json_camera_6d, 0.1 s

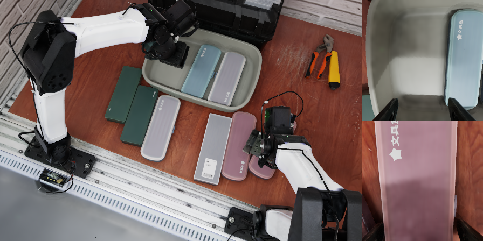R 259 95 923, 17 15 97, 87 45 -22, 87. L -33 -189 959, 11 11 99, 94 31 -14, 63. Camera 898, 0 -41 -91
{"right": {"position": [0.259, 0.095, 0.923], "rotation": [0.469, -0.881, 0.057, 0.867, 0.447, -0.218], "gripper": 0.087}, "left": {"position": [-0.033, -0.189, 0.959], "rotation": [0.325, -0.943, 0.070, 0.939, 0.313, -0.143], "gripper": 0.063}}

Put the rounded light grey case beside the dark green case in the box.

{"right": {"position": [0.260, 0.096, 0.929], "rotation": [0.476, -0.878, 0.054, 0.863, 0.455, -0.220], "gripper": 0.062}, "left": {"position": [-0.033, -0.189, 0.959], "rotation": [0.325, -0.943, 0.070, 0.939, 0.313, -0.143], "gripper": 0.063}}
